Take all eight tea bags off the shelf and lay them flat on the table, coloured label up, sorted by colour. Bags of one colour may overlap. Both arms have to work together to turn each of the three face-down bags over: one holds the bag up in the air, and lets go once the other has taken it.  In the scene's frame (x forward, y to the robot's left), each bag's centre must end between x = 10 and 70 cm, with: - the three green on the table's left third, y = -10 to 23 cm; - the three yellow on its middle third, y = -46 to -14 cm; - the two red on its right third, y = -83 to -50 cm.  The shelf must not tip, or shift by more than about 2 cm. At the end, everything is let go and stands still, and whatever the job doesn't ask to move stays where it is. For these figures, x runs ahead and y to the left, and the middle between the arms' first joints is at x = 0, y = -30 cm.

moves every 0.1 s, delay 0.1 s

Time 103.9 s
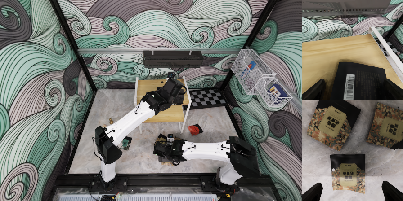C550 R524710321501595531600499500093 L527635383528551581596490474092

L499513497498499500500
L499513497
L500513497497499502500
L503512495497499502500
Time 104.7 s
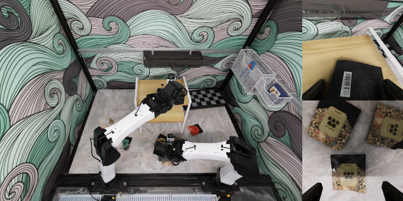C550 R524710321501595532600499500093 L529634382528549582596489474092

L510511498497499501500
L506511500497499501500
L506511500497499501500
L505511500497499502500
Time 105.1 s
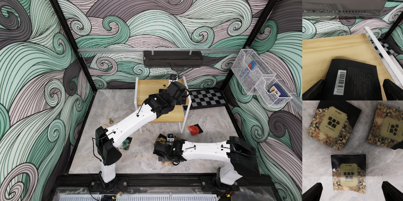C550 R524710321501595532600499500093 L530634381528549582596489474092

L505511500497499502500
L504511501497500502500
L503511501
L503514500499502505500
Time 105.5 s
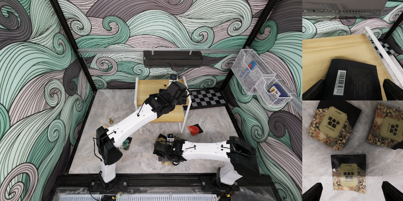C550 R524710321501595532600499500093 L531634381528549582596489474092

L503517500500504509500
L504518500501507514500
L504518499502509517500
L504517499501507514500
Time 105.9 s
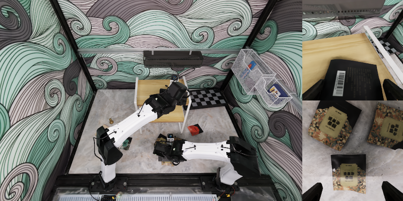C550 R524710321501595532600499500093 L531635381527549583596494472092

L504515499500505510500
L503513500499503506500
L503512500499502504500
L503512500498502503495
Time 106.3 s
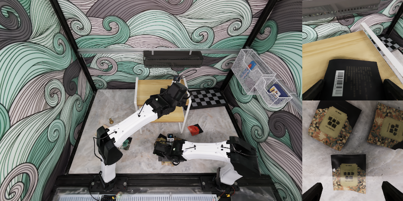C550 R524710321501595532600499500093 L531636381527550582595501468092

L503513500498502503495
L502512500498501503492
L502512500498501503492
L502510500498501503492
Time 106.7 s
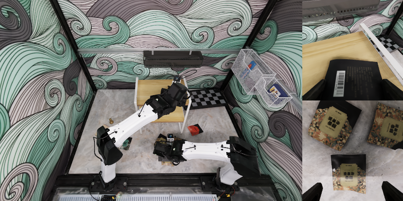C550 R524710321501595532600499500093 L532636381528549583595501468087

L502508500498501502495
L499505501499500501506
L497501503499500500500
L497494503
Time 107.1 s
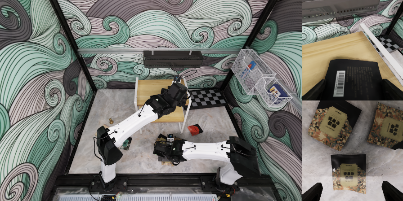C550 R524710321501595532600499500093 L532636381528549583595501468087

L498486502
L497475495
L494464489
L492465489501499497500
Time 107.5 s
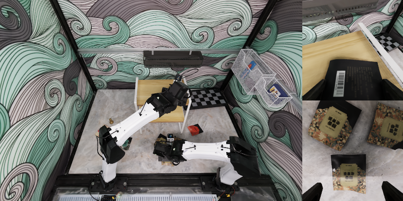C550 R524710321501595532600499500093 L532636381527551581594503467087

L492470493502499496500
L495482496502499496500
L496484498502498496500
L497482499503498495500
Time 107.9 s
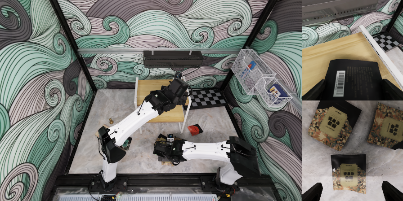C550 R524710321501595532600499500093 L531632379526553581594504466087

L497481499503498494500
L498481500503498494500
L498482500503499495500
L498485500502499496500
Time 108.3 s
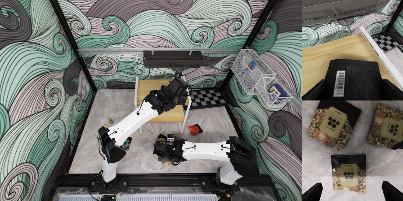C550 R524710321501595532600499500093 L531630379527552581594503466087

L498492500501499497500
L498495499
L498498500
L498498500
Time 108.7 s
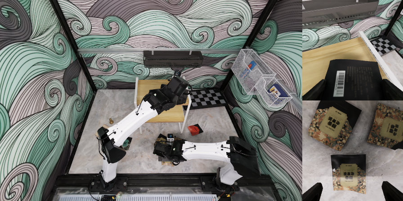C550 R524710321501595532600499500093 L531628379528551582594501467087

L498498500
L498498500
L498498500
L498498499
L498499499
L499499500
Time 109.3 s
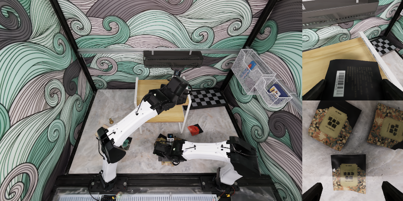C550 R524710321501595532600499500093 L530627379528550582594500467087

hold
L501503501
L501504501
L501501487496502495500
L501498474492504488500
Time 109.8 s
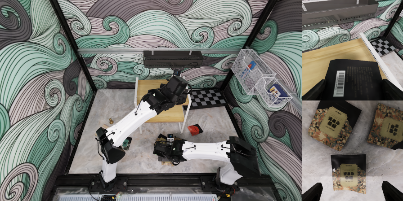C550 R524710321501595532600499500093 L530627379528550582595500467087

L501492461488506481500
L503484452487508477500
L505484450485508475500
L506490450483509477500
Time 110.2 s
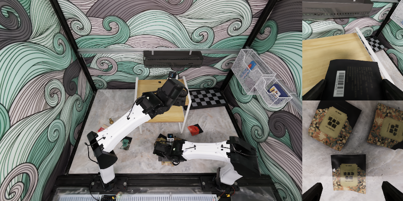C550 R524710321501595532600499500093 L528623369539551577592482465087

L508500452481509478500
L509505454480509479500
L510510456479509479500
L511508459479509478500
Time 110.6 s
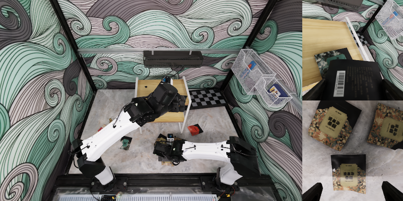C550 R524710321501595532600499500093 L527622355554552566583458465087

L512510462479509478500
L512511465479509478500
R506499501507498503500 L513516467479509478500
R512498501515497505500 L514518469479509478500
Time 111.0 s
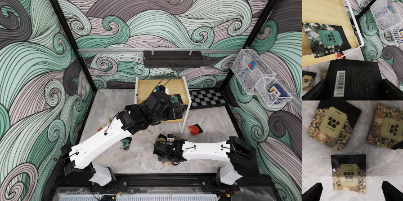C550 R524710322501595532600499500093 L527627344567553552572437471087

R519495501521496508500 L513520472478508478500
R518489501524495512500 L514519475478508478500
R513484505526496516500 L513520477478508478500
R511482507526496518500 L512520480478508478500
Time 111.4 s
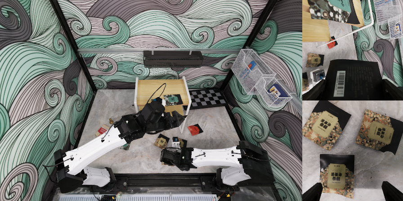C550 R531711320495588547600503505093 L528637336577551538560421484087

R509480507526496518500 L510518483478508479500
R508477507525496519500 L511515485479508479500
R504473507526495518500 L510511489480509479500
R503471507526494517500 L509508492481509480500
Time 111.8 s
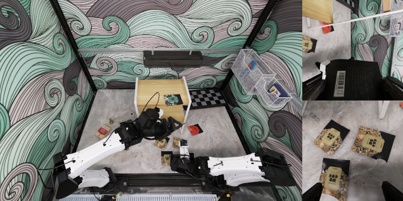C550 R536707321479573566598516513093 L528649332586545524546411502087

R498469506527494516500 L508504497483510481500
R495467506527494515500 L508501499484510482500
R492462502527494514500 L508501501485511484500
R492457499527495514500 L508504503486511486500
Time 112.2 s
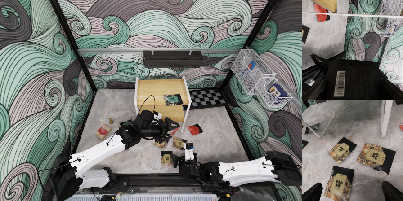C550 R536700322465551578594524526093 L528653334593535515533407517087

R494449497526496514500 L507505504487511488500
R498445497525498514500 L506504505489510490500
R501452499520500512500 L505501503492509492500
R502453503517502511500 L504500501494509493500
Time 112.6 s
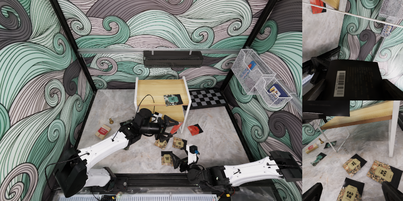C550 R534687320455526585588528538093 L528656337596527507525407527087

R502454507516502510500 L503502501494508494500
R501450509516502511500 L503504502494508495500
R502462507512501509500 L503505500495506497500
R500461511511501509500 L502505499496506498500
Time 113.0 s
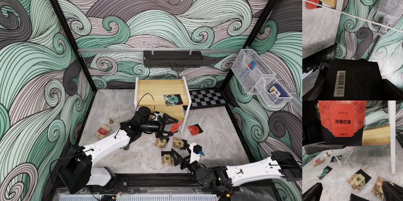C550 R533675322455509589587528541093 L529656339597522502521407531087

R498460515511501508500 L502504498497506498500
R496457518512500508500 L502505499497505498500
R493461511510497508500 L502506499497505499500
R487467512508495508500 L502506499497504499500
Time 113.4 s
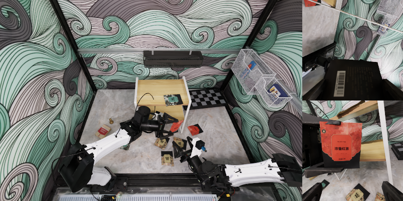C550 R535666328461499592589527537093 L529656339598521500520407532087

R484473514505494507500 L501506499497504499500
R484480516504494506500 L501506499498504500500
R484483510503493506500 L501506498498503500500
R485484507503492506500 L501503498
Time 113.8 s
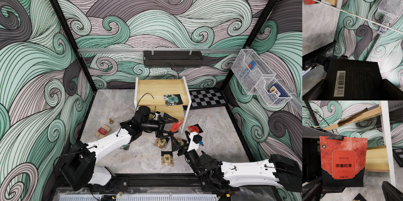C550 R532662334463496593589526537093 L529657340598520498520408533087

R486484505503492507500
R488484505502493507500
R489485504502494507500
R489484504502494507500
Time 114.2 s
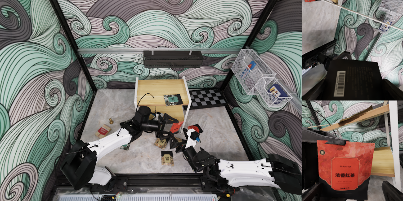C550 R530662338461496592589526539093 L529657339598520496520408534087

R490486504502494506500
R491486503502494507500
R492486501502495507500
R493486499502495507500
